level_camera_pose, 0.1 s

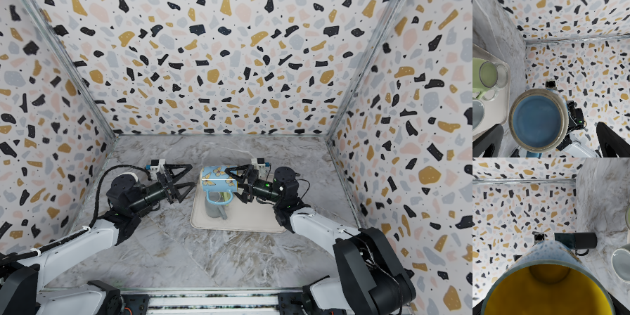R -10 569 383, -92 7 38, 7 100 -3, 84. L -139 554 380, 83 3 56, 4 -100 -1, 94. Camera 792, 1 77 64, 100 -2 0
R497642346408507538507600497084 L465638345583503556504400499094

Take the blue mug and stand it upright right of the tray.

R503643344411522541524597500044 L470643346583521551526404497095
